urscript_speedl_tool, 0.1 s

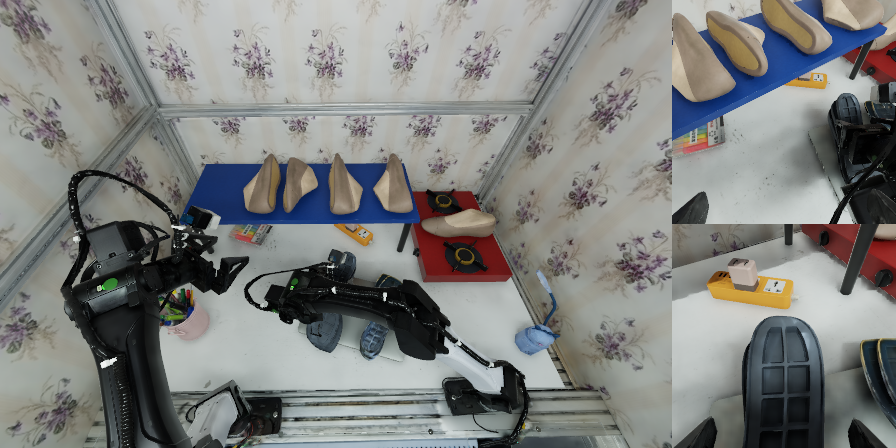R 10 675 379, 40 50 77, 88 2 -47, 78. L -223 467 319, 49 49 72, 83 -2 -55, 95. Camera 789, 1 76 65, 100 -1 0

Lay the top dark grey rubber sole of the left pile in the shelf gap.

speedl(in_tool([-0.034, 0.002, 0.021, 0.03, 0.12, 0.00]), a=5) # right
rq_move(47) # right
speedl(in_tool([0.000, 0.000, 0.000, 0.00, 0.00, 0.00]), a=5) # left
rq_move(0) # left
